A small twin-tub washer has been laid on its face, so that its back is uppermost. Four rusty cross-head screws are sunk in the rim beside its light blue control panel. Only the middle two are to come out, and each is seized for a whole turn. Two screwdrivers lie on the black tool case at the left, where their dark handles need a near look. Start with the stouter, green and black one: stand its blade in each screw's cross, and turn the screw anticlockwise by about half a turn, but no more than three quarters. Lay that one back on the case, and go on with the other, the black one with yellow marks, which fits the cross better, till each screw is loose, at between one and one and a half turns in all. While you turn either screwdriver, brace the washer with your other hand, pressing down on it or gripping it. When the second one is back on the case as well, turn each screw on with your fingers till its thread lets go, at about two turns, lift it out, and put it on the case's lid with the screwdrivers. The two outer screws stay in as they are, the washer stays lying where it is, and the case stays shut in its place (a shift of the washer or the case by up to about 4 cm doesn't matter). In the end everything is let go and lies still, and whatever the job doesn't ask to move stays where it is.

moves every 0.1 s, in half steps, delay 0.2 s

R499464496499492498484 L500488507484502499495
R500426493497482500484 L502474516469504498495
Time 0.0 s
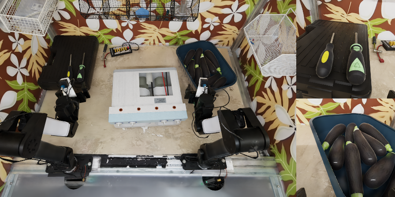C562 R566682369514524596599493488093 L410676366483515597598495518093

R496392491499472498475 L505458524458506496492
R490390493493466498483 L505472524448508496495
R468434484478450494477 L503522515430510496492
R453468473468436491485 L505550506422510495495
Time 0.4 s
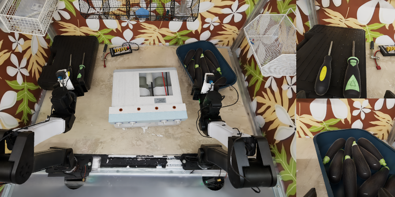C562 R568665368509517598599493492066 L410665371484520597598495517085

R437492462467426492484 L506548505424510494491
R424500457472420493491 L508540507428510493494
R416502453476416495489 L508538507432510492491
R415496451482414496493 L506538505434508494494
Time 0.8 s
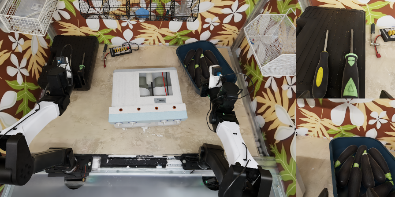C562 R566655366486525596598490517041 L410665376488548587599499514075

R419488450488414497489 L508536507436508494491
R419486448490414497493 L506532508438510493494
R421486444490416497489 L505528506439510495491
R425484441492416499493 L504524505439510495494
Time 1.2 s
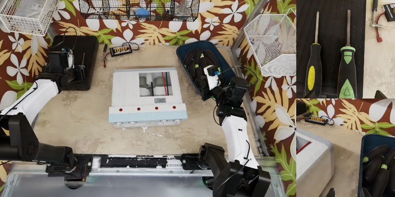C562 R557655361454535581585491552027 L412668381492572569599500511064

R428484439492418499489 L504520492455508496500
R430484435491420502493 L502516479469506498500
R431486429490420503492 L499514468480504497500
R430484425490420503500 L499504481489502498500
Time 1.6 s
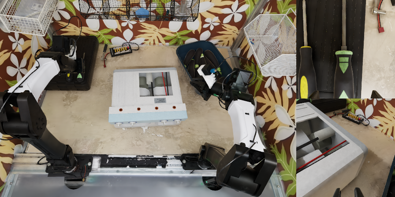C562 R548653356429541557559492580014 L412670386496586551600501507057

R428490419488420504491 L497498492
R429494413486422505495 L498496497
R434504410488430507500 L497494500
R441512412488438507500 L500494503
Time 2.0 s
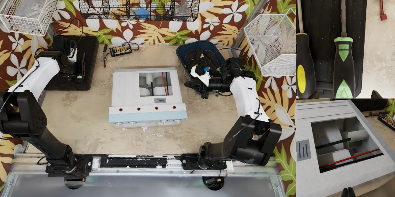C562 R539654351415546524524494597000 L412672383497589545600500507057

R460506432489460505500
R480496455491478504500
R493486473492490503500
R496486481491494504500
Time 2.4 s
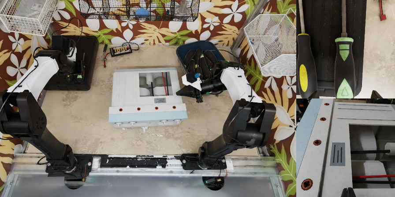C562 R531657341411546497496497600000 L412671383497589545600500506057

R495486484491496504500
R495488486490498503500
R496490488490500503500
R496492491491500504500
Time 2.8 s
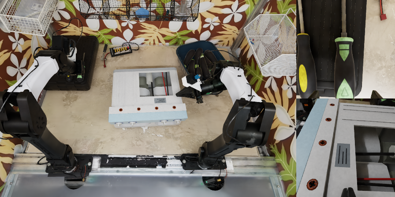C562 R531657340411546495493497600000 L412671383497589545600500506057

R497494492492500503500
R498496497
R497496500
R498496501
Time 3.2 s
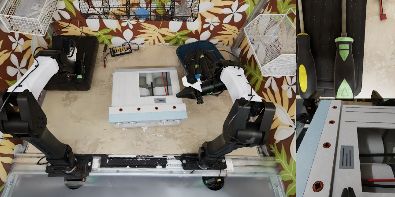C562 R531656338411545493492501600000 L412671383497589545600500506057

hold
hold
hold
hold
hold
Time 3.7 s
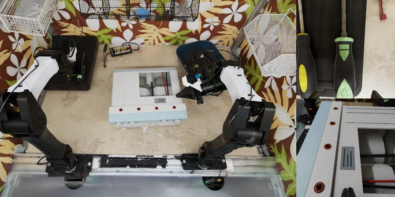C562 R530655338411544492492502600000 L412671383497589545600500506057

hold
hold
R493514510 L498516511
R483528517 L498532524
R485538516 L496546532500498500500
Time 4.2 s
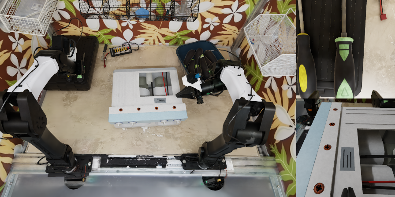C562 R530655338410544493492501600000 L412672383497589545600500506057

R491544512 L496550535
R499544506 L496544528503498500495
R501544504 L495540524506496501495
R500542503 L496534515506498501495
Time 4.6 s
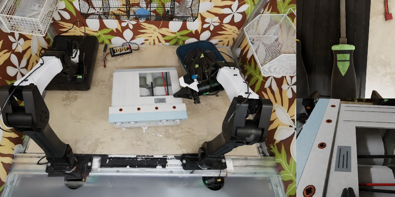C562 R528659340411544492491500600000 L412679387497590543600500506056

R500542503 L496538505
R503540500 L497530500
R506540501500500493500 L496522498
R509540498499500488500 L498514497
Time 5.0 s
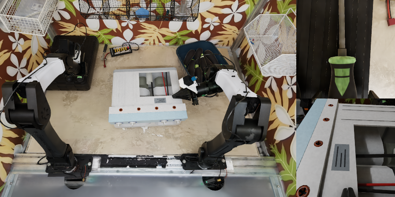C562 R527661341409540494493500600000 L412683390497589546600500506050

R509540498498498487500 L496514495
R509540496499498486500 L497516492
R509540496498498484500 L497516492
R509538496499498486500 L497514492
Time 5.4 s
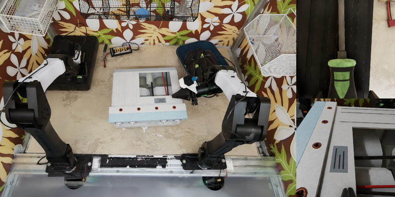C562 R527661341408538495494499600000 L412683390497588546600500506050

R511538495498498484500 L496508495
R511538495498498484500 L499504498
R511538495500496483500 L497500500
R511538495500496483500
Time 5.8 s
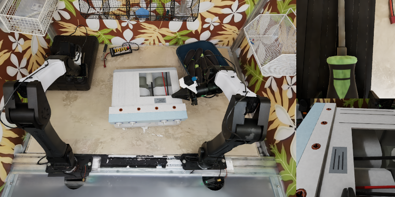C562 R527661341407537495494500600000 L412685389497589546600500506050

R511538495500496483500
R511538495500496483500
R511538495500496483500
R511538495500496483500
R511538495500496483500 L500500500500498500460
R511538495500496483500 L500500500500498500460
R511538495500496483500 L500500500500498500469
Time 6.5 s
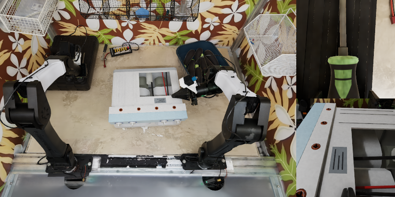C562 R527661341407537495494500600000 L412685389497589546600500506041

R511538495500496483500 L500500500500500500469
R511538495500496483500 L500500500500500500469
R511538495500496483500 L501480494
R511538495500496483500 L500462490
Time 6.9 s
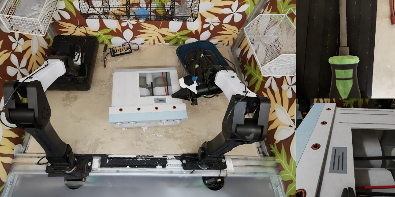C562 R527661341407537495494500600000 L412685389497589546600500507031

R511538495500496483500 L503442480
R511538495500496483500 L504424472
R511538495500496483500 L509408451503498500490
R511538495500496483500 L514398438508496501490
R511538495500496483500 L515410419508470501490
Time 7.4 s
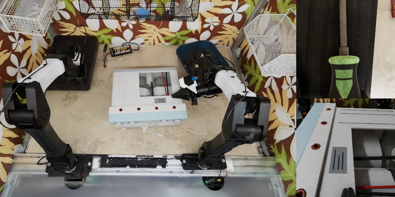C562 R527661341407537495494500600000 L412683386497591542600500508031

R511538495500496483500 L516434404506444501490
R511538495500496483500 L513468396500418500490
R511538495500496483500 L503486399498402501490
R511538495500496483500 L491494403501390502490
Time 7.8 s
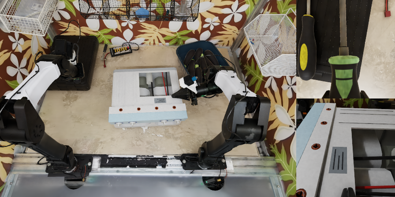C562 R527661341407537495494500600000 L414671375490589544598500522031

R511538495500496483500 L484496400502386503490
R511538495500496483500 L480514398504384505490
R511538495500496483500 L479532397505384506490
R511538495500496483500 L478570409503402508490
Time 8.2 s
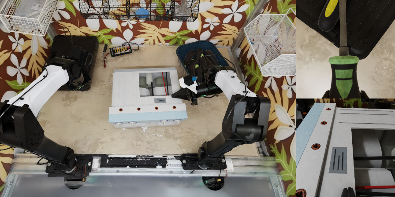C562 R527661341407537495494500600000 L417672363472590533576501565031

R511538495500496483500 L480598425500422507490
R511538495500496483500 L481618444500442507490
R511538495500496483500 L488618464505456506490
R511538495500496483500 L495592486509472506490
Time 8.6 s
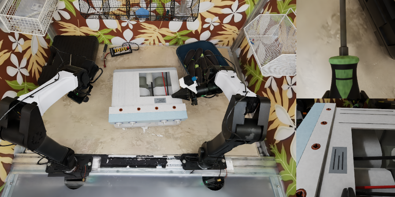C562 R527661341407537495494500600000 L416685350459590515540503592031

R511538495500496483500 L498568501511484505490
R511538495500496483500 L500538510511492505490
R511538495500496483500 L499524508509498506490
R511538495500496483500 L497510502505500506490
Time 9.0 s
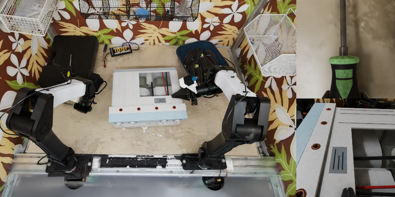C562 R527661341407537495494500600000 L415701346456590508526503597031

R511538495500496483500 L495502496500502507490
R511538495500496483500 L492496493499502508490
R511538495500496483500 L493496490496502508490
R511538495500496483500 L492496489496502508490
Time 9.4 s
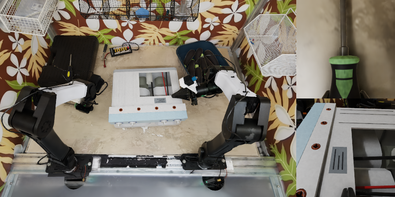C562 R527661341407537495494500600000 L416704348457590512524499597031

R511538495500496483500 L491496487496502508490
R511538495500496483500 L492496486495502506490
R511538495500496483500 L493498488495502506490
R511538495500496483500 L495496489495500504490
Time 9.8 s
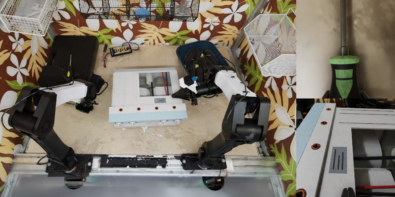C562 R527661341407537495494500600000 L416704348456589512524498597031

R511538495500496483500 L495498494
R511538495500496483500 L498498497
R511538495500496483500
R511538495500496483500
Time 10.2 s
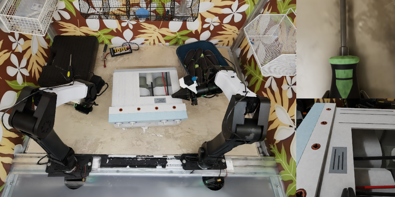C562 R527661341407537495494500600000 L415704346454588511525501597031

R511538495500496483500
R511538495500496483500
R511538495500496483500
R511538495500496483500 L502498503502500499521
R511538495500496483500 L502498503502500499521
R511538495500496483500 L502498503502500499519
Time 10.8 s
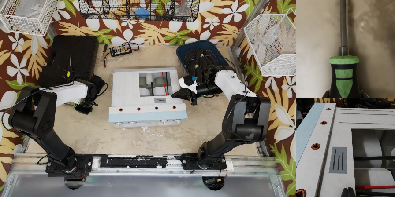C562 R527661341407537495494500600000 L415704346454588510525502597032

R511538495500496483500
R511538495500496483500
R511538495500496483500
R511538495500496483500 L502470503
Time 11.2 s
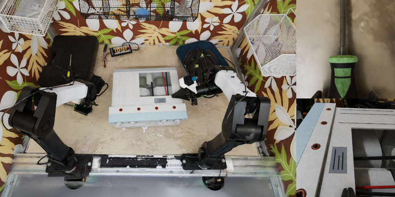C562 R527661341407537495494500600000 L415703346454588510525502597051

R511538495500496483500 L502440503
R511538495500496483500 L498422504491530494505
R511538495500496483500 L493420500480558490505
R511538495500496483500 L488446494462600486500
R511538495500496483500 L487472492449628481500
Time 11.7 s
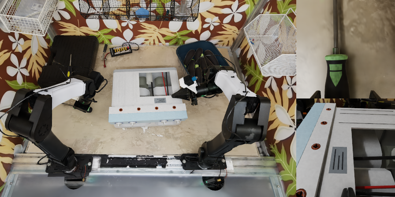C562 R527661341407537495494500600000 L415695348455588514530500595054

R511538495500496483500 L493490498442650475500
R511538495500496483500 L501496502442662471500
R511538495500496483500 L509496506447674472500
R511538495500496483500 L512498509451682474500
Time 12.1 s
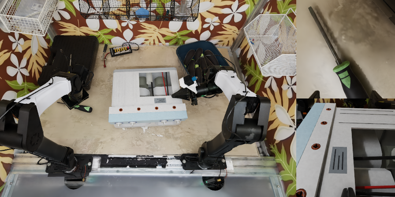C562 R527661341407537495494500600000 L410690347469594512573515567055

R511538495500496483500 L512506503457688479500
R511538495500496483500 L513512501463694483500
R511538495500496483500 L510512500471696484500
R511538495500496483500 L511510505477698485500
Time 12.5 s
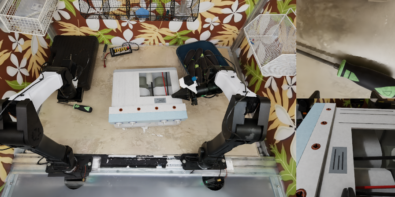C562 R527661341407537495494500600000 L408689348484599506599516498055

R511538495500496483500 L510510507482700486500
R511538495500496483500 L509512508484702485500
R511538495500496483500 L509512508487702485500
R511538495500496483500 L509512508488700484500
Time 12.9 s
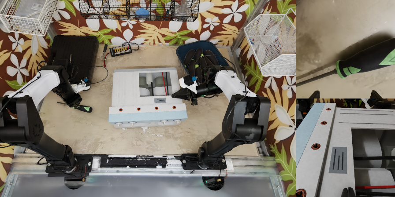C562 R527661341407537495494500600000 L407690347491600501566507425055

R511538495500496483500 L512510506491654484500
R511538495500496483500 L515508507495606484500
R511538495500496483500 L516504505498562484500
R511538495500496483500 L516504505499534486500
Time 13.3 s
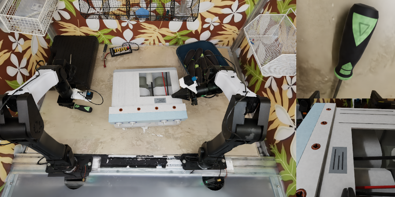C562 R527661341407537495494500600000 L406691348494600499495498400055

R511538495500496483500 L516502505501518487500
R511538495500496483500 L516504505501512487500
R511538495500496483500 L516504505501508487500
R511538495500496483500 L514504505500504490500
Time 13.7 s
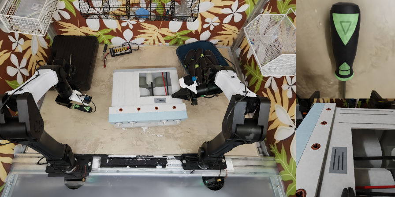C562 R527661341407537495494500600000 L406691348495600498477497403055

R511538495500496483500 L511502505501502492500
R511538495500496483500 L505500504
R511538495500496483500 L502500503
R511538495500496483500
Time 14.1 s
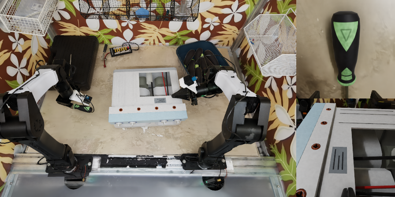C562 R527661341407537495494500600000 L408692348499600498474498403055

R511538495500496483500
R511538495500496483500
R511538495500496483500 L497518500
R511538495500496483500 L495538496501496502500
R511538495500496483500 L494554492
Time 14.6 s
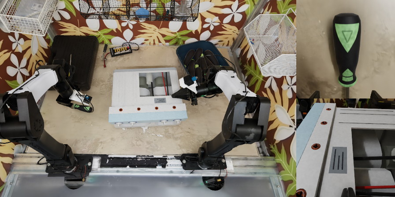C562 R527661341407537495494500600000 L408692348500600499474499403055

R511538495500496483500 L495564486
R511538495500496483500 L495558494498498501493
R511538495500496483500 L496552498500498503493
R511538495500496483500 L497540500501498502493
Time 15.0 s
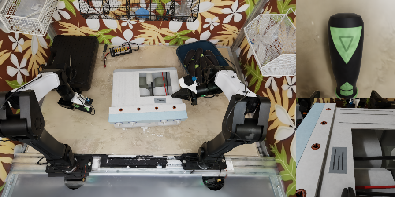C562 R527661341407537495494500600000 L408698348501600499475499403054

R511538495500496483500 L496532495
R511538495500496483500 L497522492
R511538495500496483500 L498516491
R511538495500496483500 L497512490
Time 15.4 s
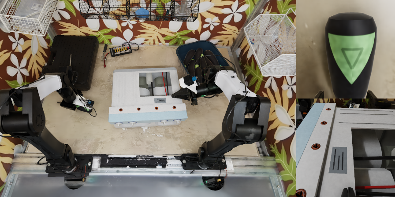C562 R527661341407537495494500600000 L408703349500600500475500403046

R511538495500496483500 L498512487
R511538495500496483500 L499512486
R511538495500496483500 L498512484494498502500
R511538495500496483500 L498510487
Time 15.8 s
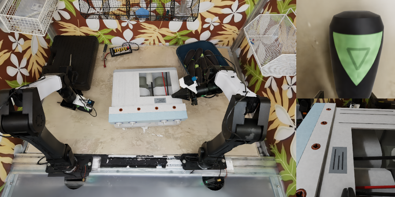C562 R527661341407537495494500600000 L407704349500600501475501403046

R511538495500496483500 L498506491
R511538495500496483500 L498502494
R511538495500496483500 L496502495
R511538495500496483500 L498500494498498501460
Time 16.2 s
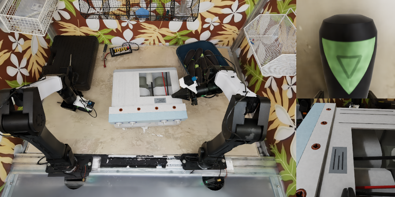C562 R527661341407537495494500600000 L408705348500600500475500403046

R511538495500496483500 L496498495498498501460
R511538495500496483500 L500448493498498501472
R511538495500496483500 L501396494498498501471
R511538495500496483500 L508348501502498503471
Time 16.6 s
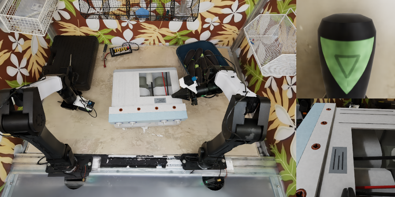C562 R527661341407537495494500600000 L408705348500600499475500403029

R511538495500496483500 L514316512512496503490
R511538495500496483500 L530320508515494504490
R511538495500496483500 L542332499515492504490
R511538495500496483500 L559348506524486505490
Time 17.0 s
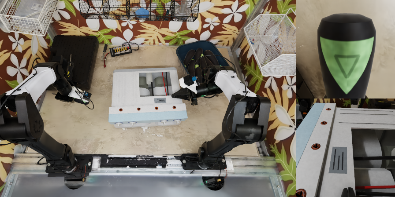C562 R527661341407537495494500600000 L408685352500600505477505403029

R511538495500496483500 L566354519534480505490
R511538495500496483500 L576356529544474502490
R511538495500496483500 L579354536552472499490
R511538495500496483500 L589368537559466489490
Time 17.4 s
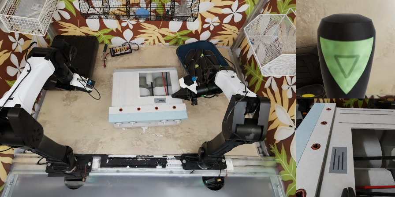C562 R527661341407537495494500600000 L419663356498598517479517404029

R511538495500496483500 L598380535565464480490
R511538495500496483500 L608398530568462465490
R511538495500496483500 L616404534575462453490
R511538495500496483500 L617412524572464440490
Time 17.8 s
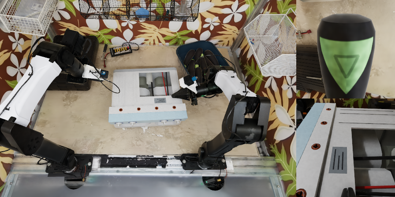C562 R527661341407537495494500600000 L435648359499592539489538408029

R511538495500496483500 L617410521571464431490
R511538495500496483500 L614398513566466422490
R511538495500496483500 L614386506563470414490
R511538495500496483500 L606380492556472407490
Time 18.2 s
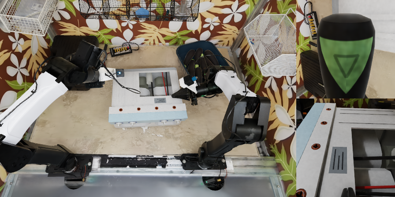C562 R527661341407537495494500600000 L454644358511579560510560420029

R511538495500496483500 L597376481551474401490
R511538495500496483500 L588374471543478396490
R511538495500496483500 L577372463538482393490
R511538495500496483500 L565372457531484390490
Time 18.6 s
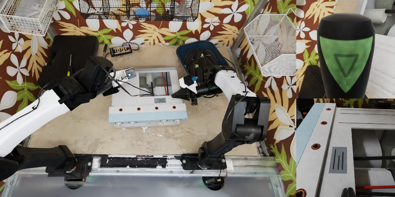C562 R527661341407537495494500600000 L471638352530560575537565433029

R511538495500496483500 L558370450524486388490
R511538495500496483500 L546374444516490387490
R511538495500496483500 L537378438512492385490
R511538495500496483500 L523388436505496385490
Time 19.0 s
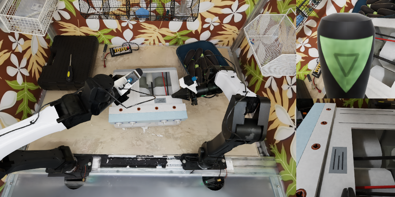C562 R527661341407537495494500600000 L483632342547539579562549439029

R511538495500496483500 L515392432500498386490
R511538495500496483500 L511418457500504408490
R511538495500496483500 L512440479502512432490
R511538495500496483500 L514464495505516452490
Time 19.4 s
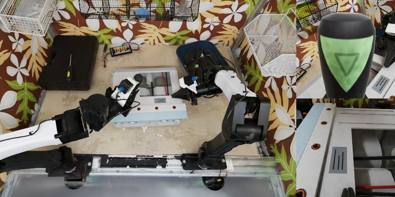C562 R527661341407537495494500600000 L489628330561519577575520436029

R511538495500496483500 L518476494506524464490
R511538495500496483500 L519472489508522467490
R511538495500496483500 L519468489509520468490
R511538495500496483500 L513474488508514474490
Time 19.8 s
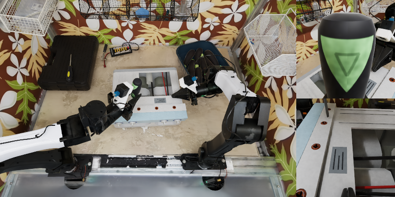C562 R527661341407537495494500600000 L491632330567513573573507432029

R511538495500496483500 L508482491506510481490
R511538495500496483500 L507482492505506486490
R511538495500496483500 L505484494505504489490
R511538495500496483500 L504484495503504490490
